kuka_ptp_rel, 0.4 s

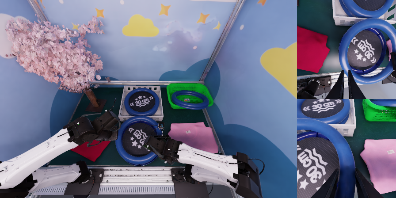R joints 65 65 42 -45 39 57, 191 -139 118, 67 -2 -74, -1 -100 2, 40. L joints -50 69 70 -71 -8 -50, 176 129 200, 33 -14 -93, 0 -99 15, 10. Camera -53 -55 795, 63 -1 -77, 0 -100 1

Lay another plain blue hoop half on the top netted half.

R: PTP_REL {A1 -0.58, A2 1.58, A3 -2.86, A4 5.14, A5 -0.58, A6 -0.40}
R: GRIP(18.1)
L: PTP_REL {A1 1.23, A2 0.44, A3 -3.96, A4 3.89, A5 0.27, A6 0.89}
L: GRIP(10.3)
